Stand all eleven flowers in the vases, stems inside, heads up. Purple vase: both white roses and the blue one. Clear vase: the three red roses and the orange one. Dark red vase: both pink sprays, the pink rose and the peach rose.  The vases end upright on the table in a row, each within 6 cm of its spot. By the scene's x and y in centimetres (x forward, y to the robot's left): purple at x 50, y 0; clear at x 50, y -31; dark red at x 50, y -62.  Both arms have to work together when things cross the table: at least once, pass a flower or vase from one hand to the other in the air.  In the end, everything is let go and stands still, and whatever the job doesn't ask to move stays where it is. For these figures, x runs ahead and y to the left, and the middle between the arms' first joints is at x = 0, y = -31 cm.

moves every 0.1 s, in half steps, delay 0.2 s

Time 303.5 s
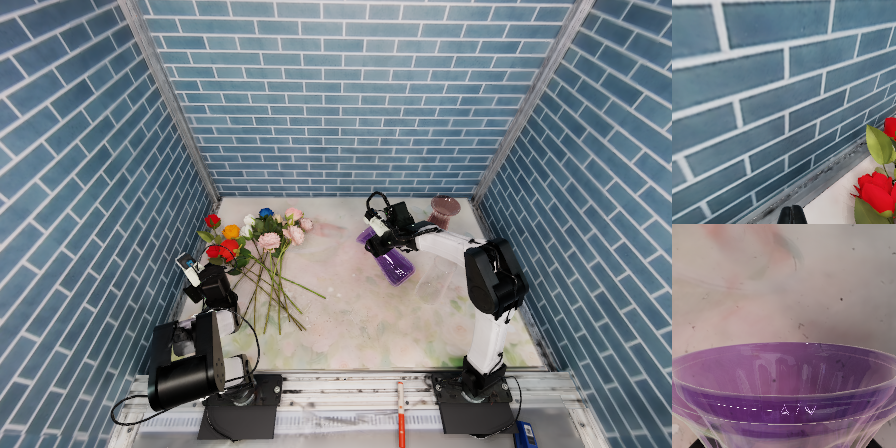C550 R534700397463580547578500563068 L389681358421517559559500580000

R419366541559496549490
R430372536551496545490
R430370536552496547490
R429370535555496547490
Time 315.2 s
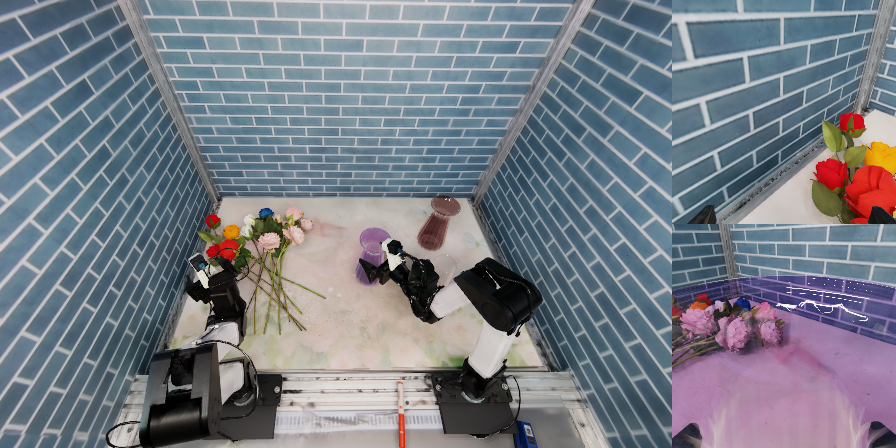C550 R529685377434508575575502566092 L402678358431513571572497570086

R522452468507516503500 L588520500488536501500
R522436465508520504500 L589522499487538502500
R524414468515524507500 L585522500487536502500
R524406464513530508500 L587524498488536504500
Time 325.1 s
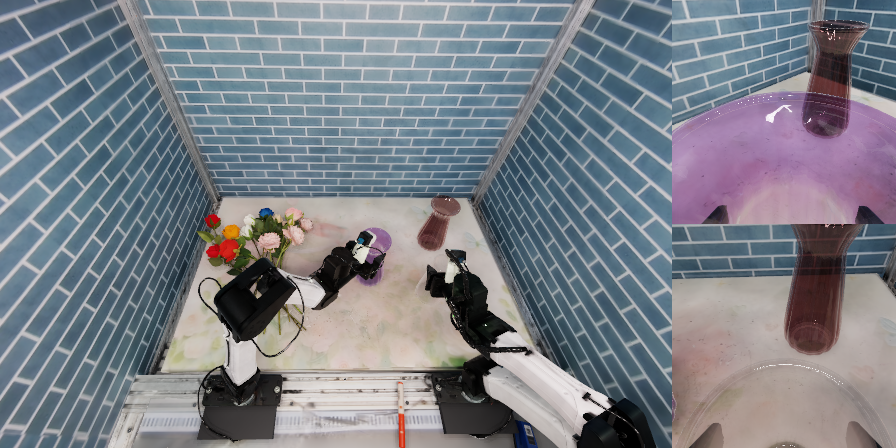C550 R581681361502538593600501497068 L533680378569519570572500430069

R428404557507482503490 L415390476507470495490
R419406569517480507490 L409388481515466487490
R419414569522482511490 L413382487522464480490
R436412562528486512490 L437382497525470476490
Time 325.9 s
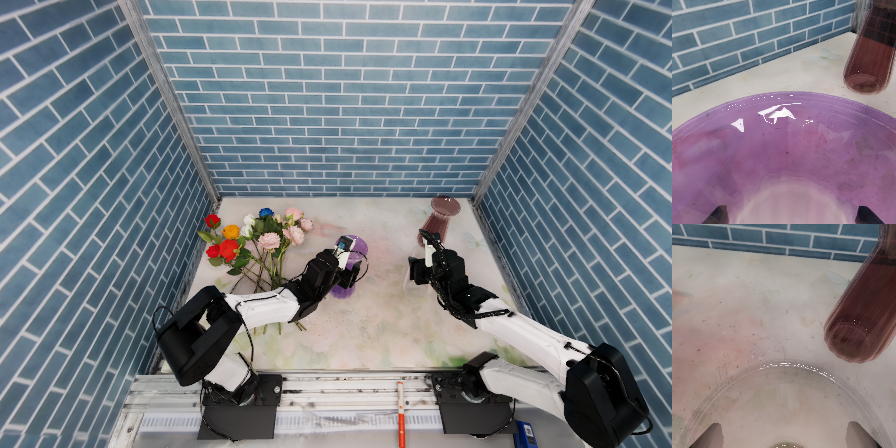C550 R566681370493551586599496511068 L511678369550536579584505446069

R426408566529484517490 L432376503531468474490
R423408568529482517490 L424382506529466475490
R411406579529480517490 L410386504527462476490
R420406568529482517490 L424390506529466475490
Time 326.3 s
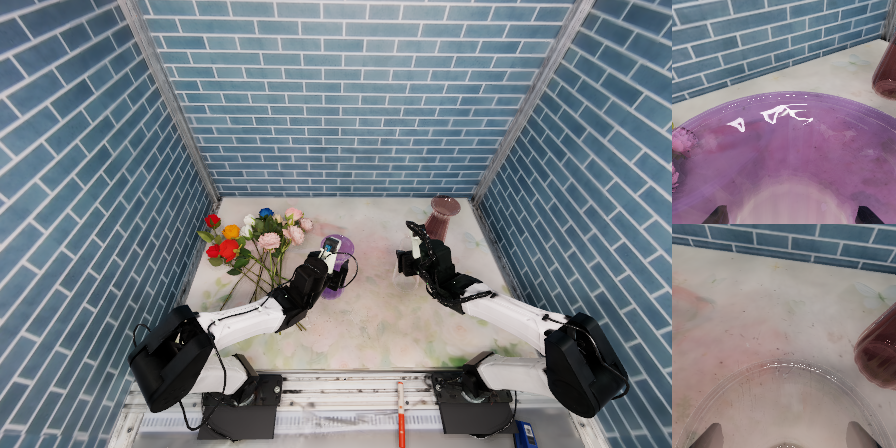C550 R558681377486551585598497518068 L501674366540533586590506456069

R419406566529482517490 L419394513529464475490
R419406569529482517490 L411398513527462476490
R408406578529480517490 L400398511527460479490
R420406568529484517490 L418398511528464478490
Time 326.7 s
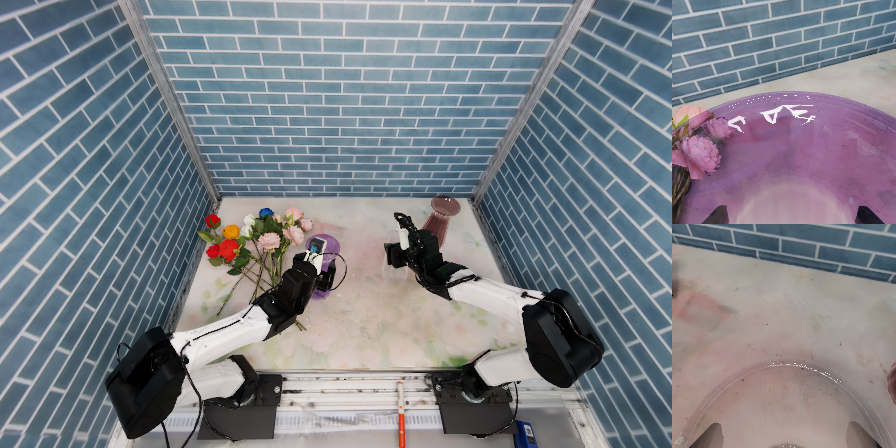C550 R548681384478552583596498526068 L490671364529532590594507467069

R420406563529482517490 L418400511528464478490
R416406565529480517490 L414404509527464479490
R409404575529480517490 L399404509528462481490
R421404565529482517490 L414406509529466482490
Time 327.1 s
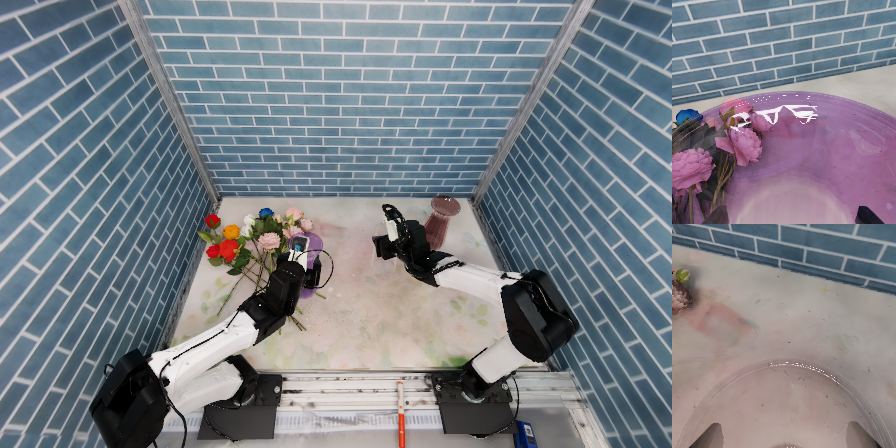C550 R539681392472551581594499534068 L478668364516531594598508481069

R418406561527482518490 L414408509527466483490
R417410563526480516490 L415410508527466483490
R408408571526480516490 L402408507529462485490
R422410559526482516490 L420406507531468486490
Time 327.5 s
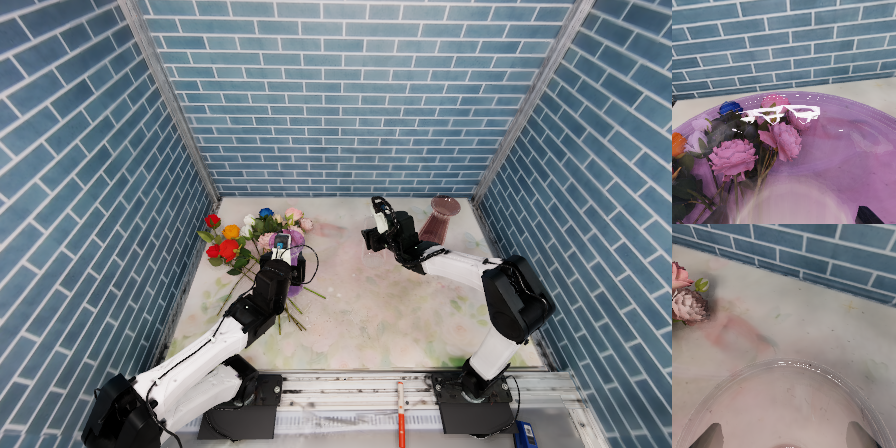C550 R530681399465551579591499541068 L464665364502530595600508495069

R435428543523484516490 L419404505531468486490
R445444536523486516490 L414406506532468487490
R447454539523488516490 L401404505532464487490
R452456536522490514490 L424404506535472488490
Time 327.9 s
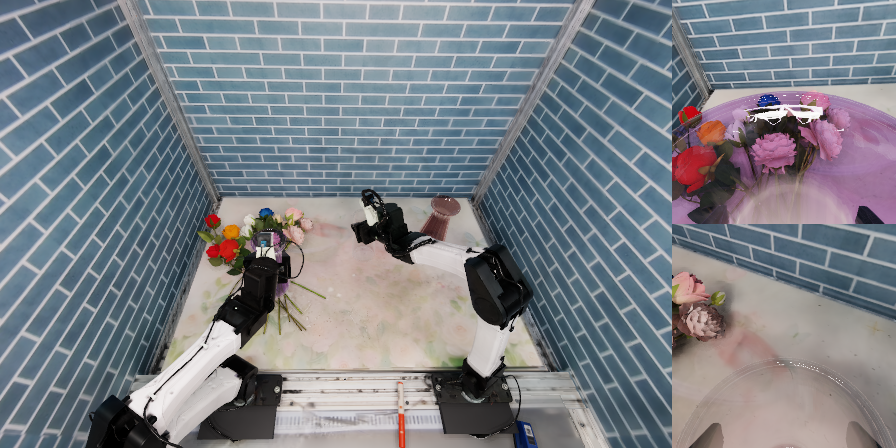C550 R522681406459550576588500547068 L452665364488531594599509510069

R461468527518492512490 L427406504535472490490
R470482516517494510490 L425406504536472492490
R473494514514494510490 L407408503536468492490
R475496510513496508490 L423406502537472494490
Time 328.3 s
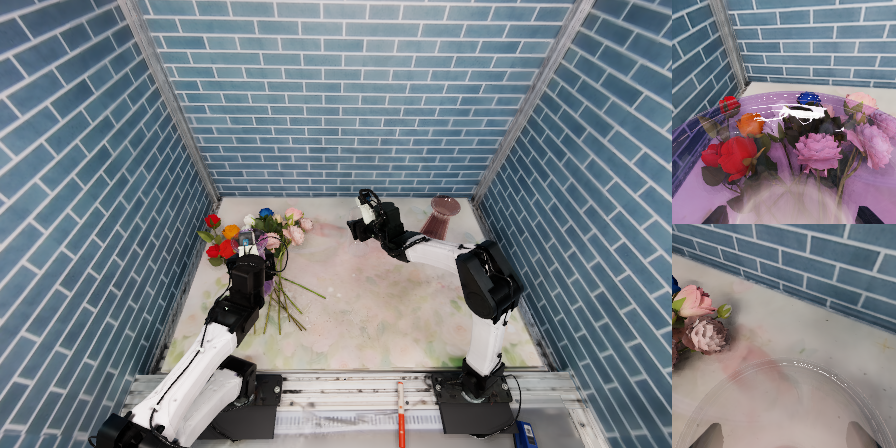C550 R519681409455545577587501550068 L439665364474532591597509525069

R479502505509496506490 L428412501537474497490
R482506503505496504490 L426416502538474498490
R484512501504496502490 L412420500539468500490
R484512501 L425420501538472503490
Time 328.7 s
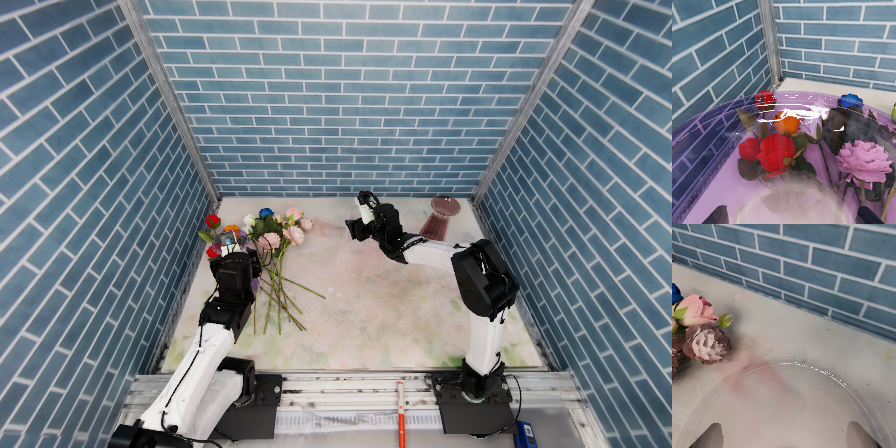C550 R517681411454541579586501550068 L426665363461533586592508539069

R486512500 L430424505539474504490
R486512500 L426426505541472506490
R487512499 L412428503542466508490
R487512499 L427420504543472509490
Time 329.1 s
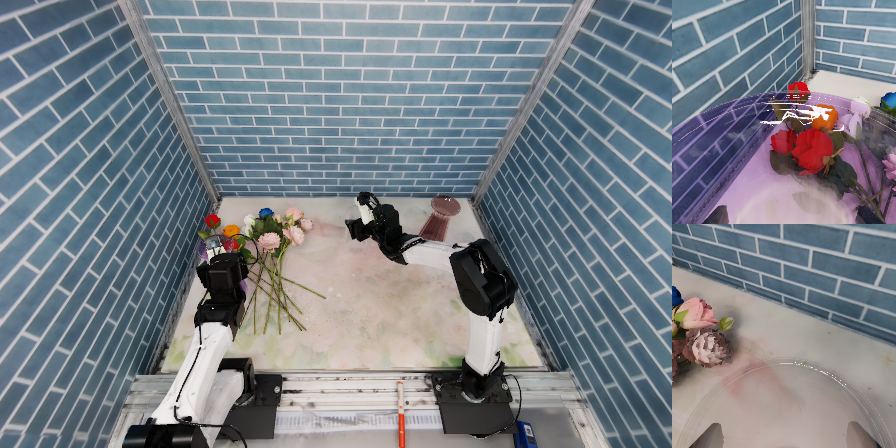C550 R517681411453539579586501550068 L415669361450535579586508551069

R486512497 L427422504544474511490
R489512498 L423422505545472512490
R491512497 L409428502545466515490
R493512497 L429422506543474516490
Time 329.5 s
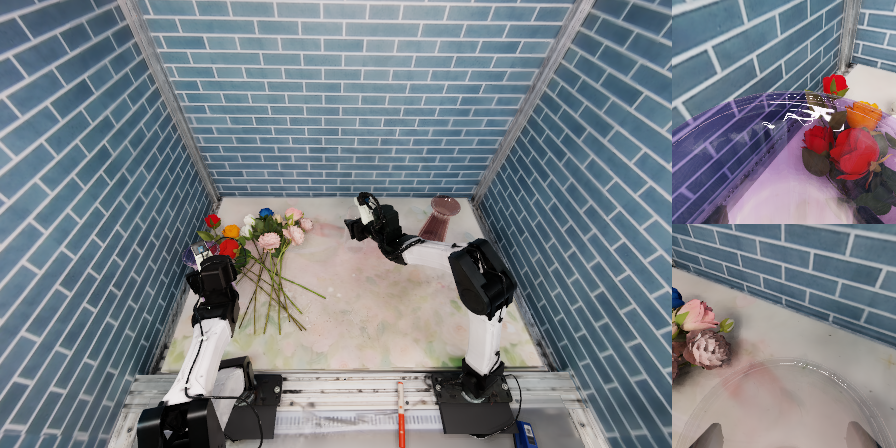C550 R516681411453538580586500551068 L404674358439536571578509562069

R495510496 L442428508544478518490
R498510497 L451436510544482518490
R498510497 L452446509541482518490
R498510497 L460444506536484517490
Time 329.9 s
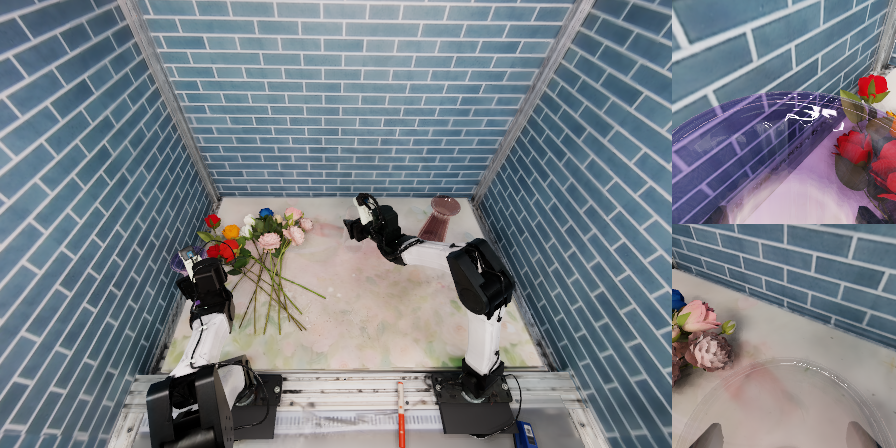C550 R516681411452537580586500551068 L395679357432535564570508571069

R498510497 L472458502530488516490
R498510497 L481468501526490513490
R498510497 L483474500522492511490
R499510496 L484480499518492509490
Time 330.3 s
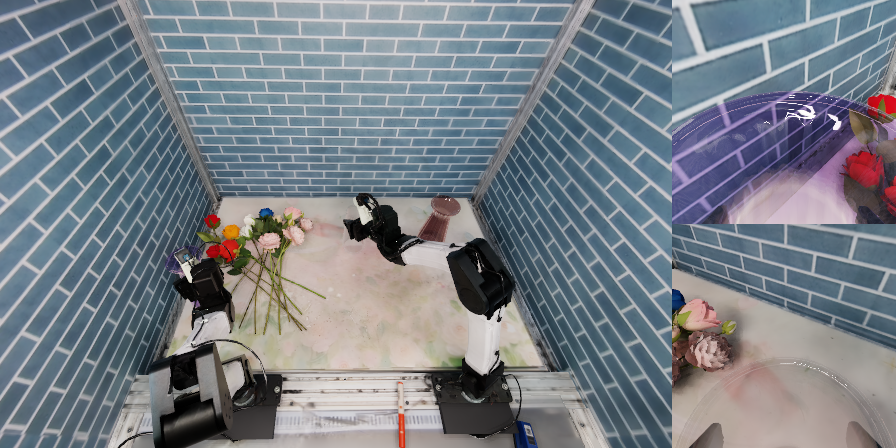C550 R516681411452537580586500551068 L391679358428527564567504574069

R499510496 L486486497515494507490
R499510496 L489488498512494506490
R499510496 L489492495509494506490
R499510496 L491498494506494505490
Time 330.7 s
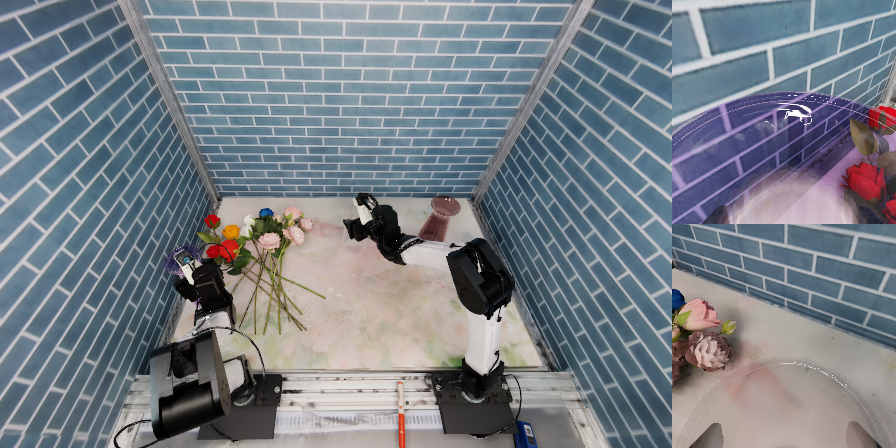C550 R516681412452537580586500551068 L390679359427522564566502575069

R499510496 L493504493505496504490
R499510496 L493504493505496504490
R499508496 L493504493
R501508497 L494502495
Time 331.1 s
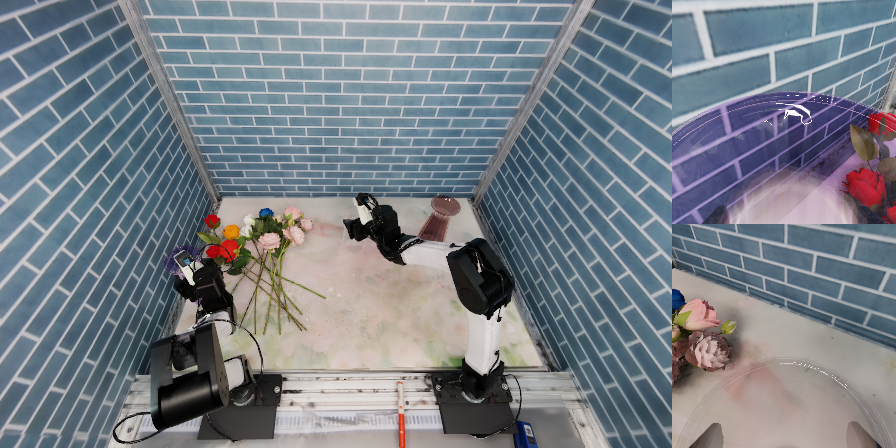C550 R516681412452537580586500551068 L390679359426519564566500575069

R501506497 L494502492
R501506497 L494504492
R501506497 L494504492
R501506497 L495502493
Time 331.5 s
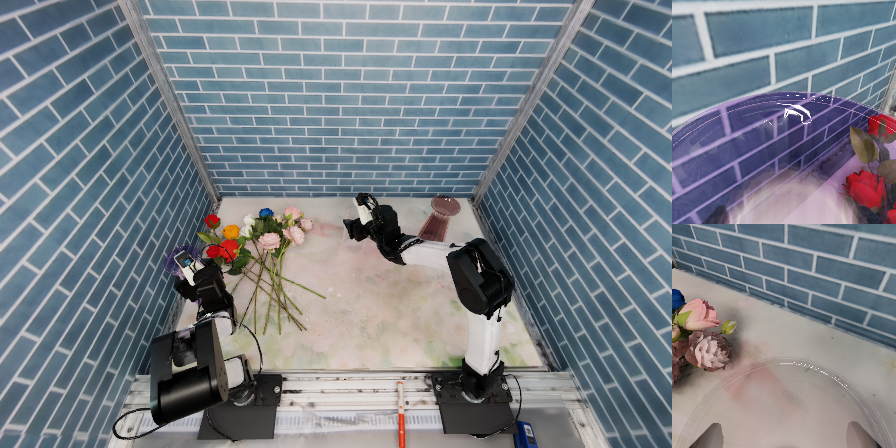C550 R516681411452537580586500551068 L390679359426518565566500575069

R501506497 L494502495
R501506497 L494502495
R501506497 L495502493
R501506497 L497504495
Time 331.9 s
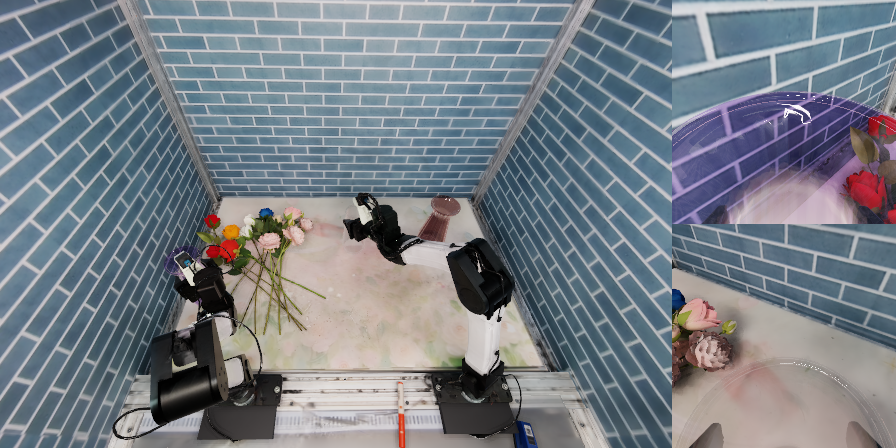C550 R516681411452537580586500551068 L389679359426517565565500576069

R501506497 L498502497
R501506497 L498502497
R501506497 L499502498
R501506497 L499504498
R501506497 L499502498
R501504497
R501506497
R501504497498500501526 L501502497497498499525
R501504497498500501526 L502502499497500499525
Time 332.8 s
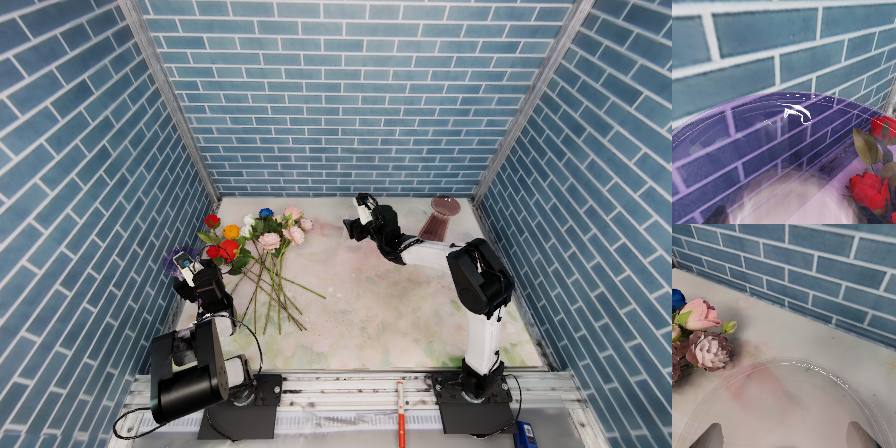C550 R515681411452537579586500552068 L389679358425517564565500576069

R501504497498500501523 L502502499497500499522
R505456521513506508500 L505496504
R513416515522508511500 L523486491
R522408500524508513500 L540480477
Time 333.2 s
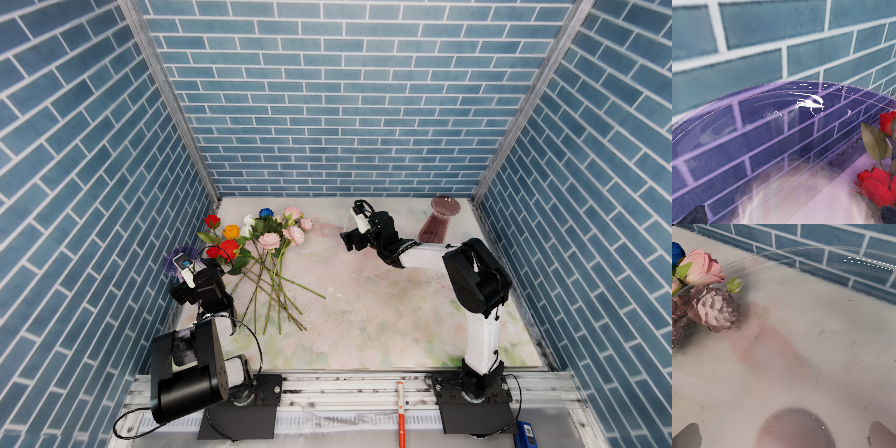C550 R515692407452549573584501555092 L388681357424519562563501578092

R534398479524508513500 L558476460
R540388467524508513500 L569482455
R544384465524508513500 L568494448495500496500
R534398479522508511500 L548508457491498494500
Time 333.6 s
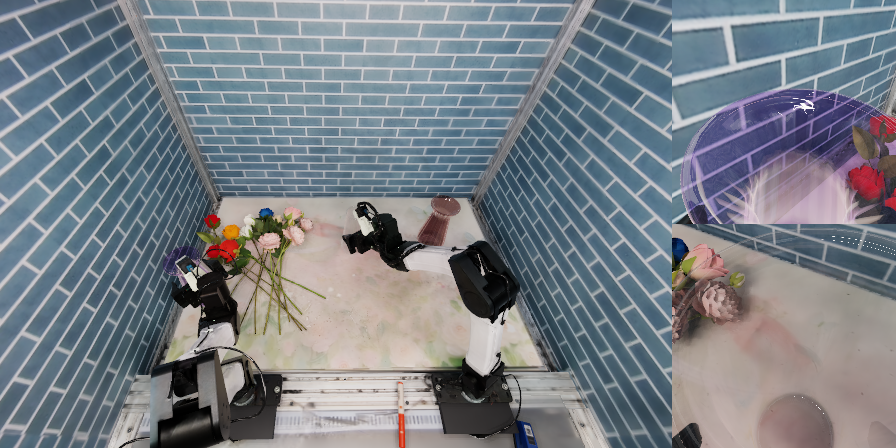C550 R518690402452549573584502554092 L395676353424515564564500576092

R535408473520506511500 L548520467479496488500
R539414465518504509500 L554530477470498482500
R545412452518504509500 L572518484469502480500
R543396450524502513500 L559504493472500478500
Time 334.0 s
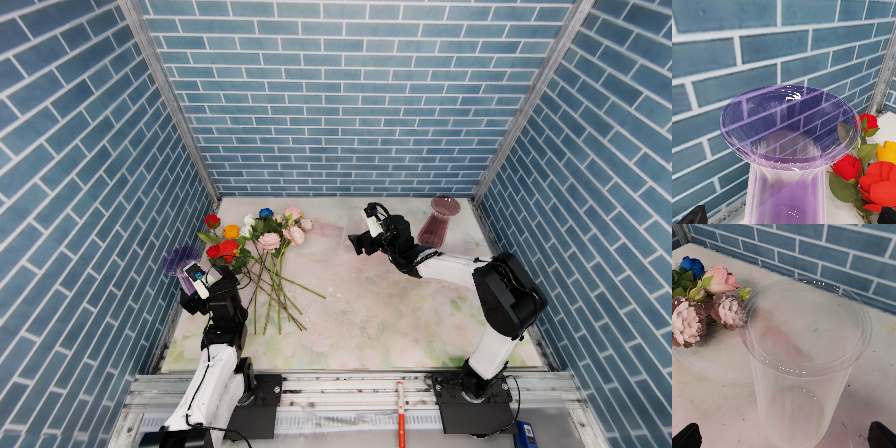C550 R523681395451545574584502554092 L404674347426517565566498575092

R537388452525498515500 L544510501471496476500
R536392453525496515500 L537520508468496476500
R533394453525496515500 L536520517468496476500
R533398450525494515500 L540512523472500473500
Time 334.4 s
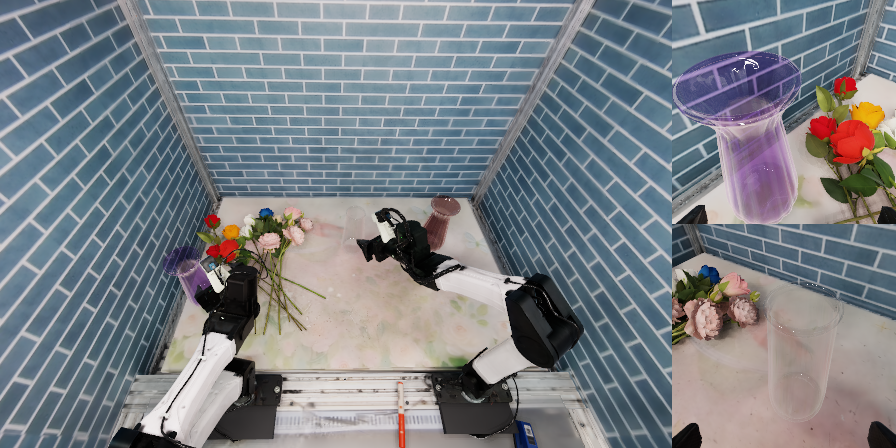C550 R528670383447540575582503557092 L415675349431537563568502573092

R536400450525494515500 L541506530474500469500
R536400450525494515500 L541506535476502468500
R535400449524494513500 L543508538473502468500
R534404447524494513500 L541506538473502468500
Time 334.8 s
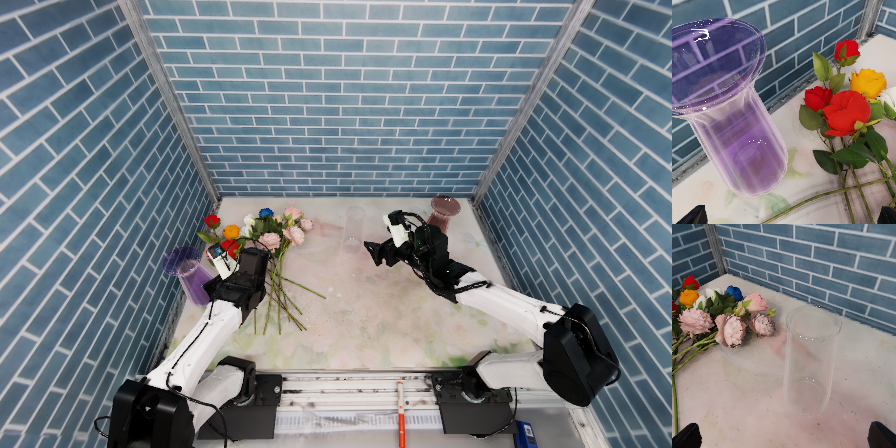C550 R532659374441532574579504561092 L420677355436553555568506573092

R536406446524494513500 L540504540473500468500
R537410445522494511500 L536504538473498468500
R537412445522494511500 L532506536471498469500
R537412445522494511500 L533506533469498470500
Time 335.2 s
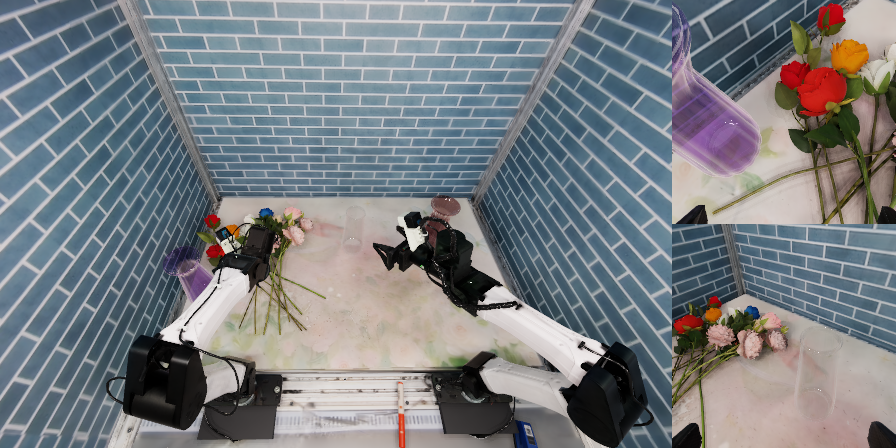C550 R536649365436524573576505565092 L425677362443567549569506572092

R536414443522494511500 L532506532469498470500
R536416443521494510500 L533506530469496470500
R535412442520494511500 L533506526467496470500
R535406442522494511500 L533506523467494470500
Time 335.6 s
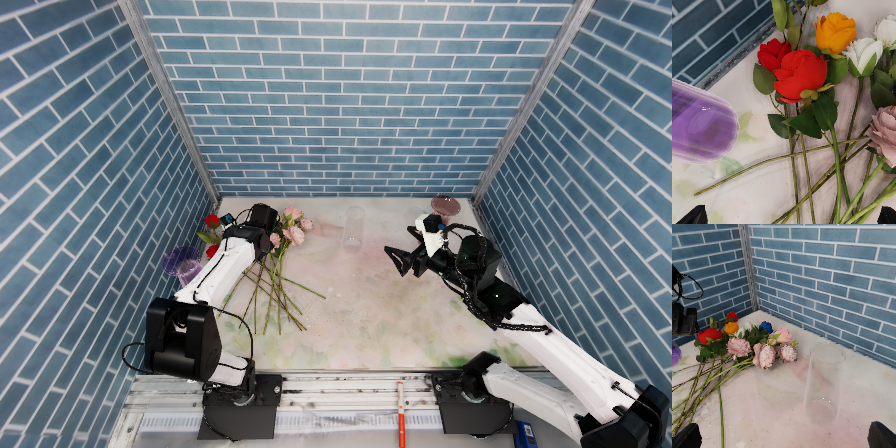C550 R540639355431516571572505569092 L429677370452579538569506572092

R534398440524494513500 L531506517465494471500
R533400446525496515500 L534510513461492469500
R529408451524496513500 L536512514454488466500
R523424467520498511500 L533536506457488469500
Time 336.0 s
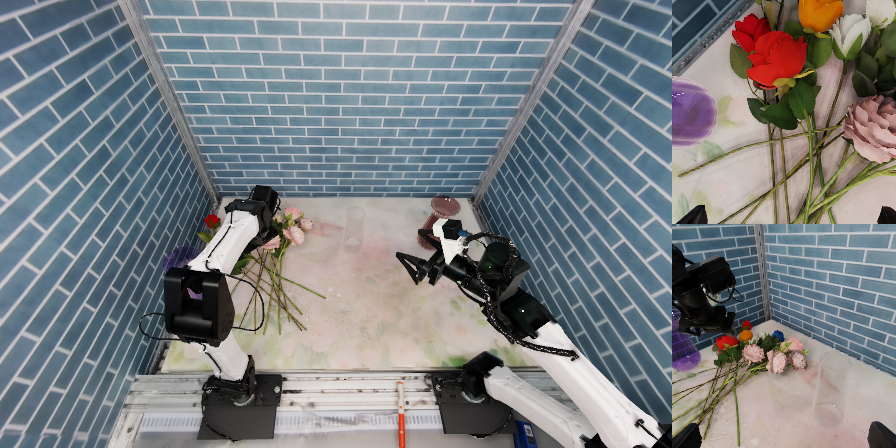C550 R545630345427509567568504573092 L433677378464590524568507573092

R516444484515502507500 L530554494462490473500
R513452491515504507500 L524560478466492480500
R513452494516506509500 L521546485473492482500
R514448495517506507500 L515526494484494487500
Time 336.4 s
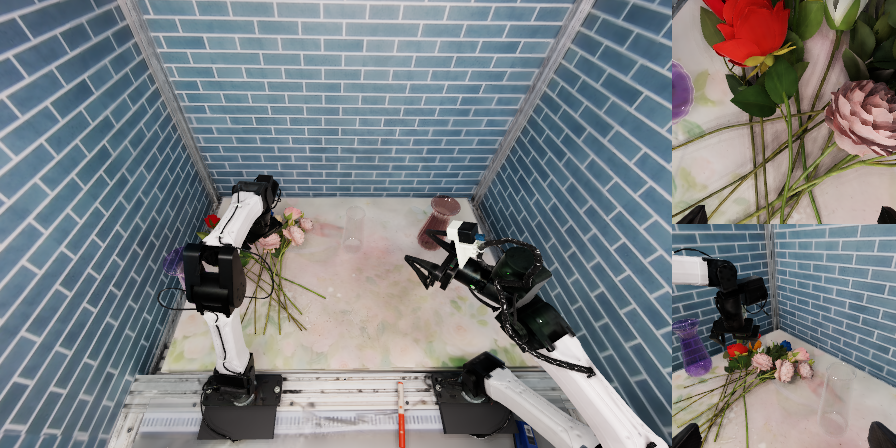C550 R546626341425507565566504575092 L436683382474596509566511575092

R514448495517506507500 L511520495490494490500
R514450495517506507500 L509520492493496493500
R510462498515504507500 L507522493494496495500
R508478502509504503500 L506528491493498497500
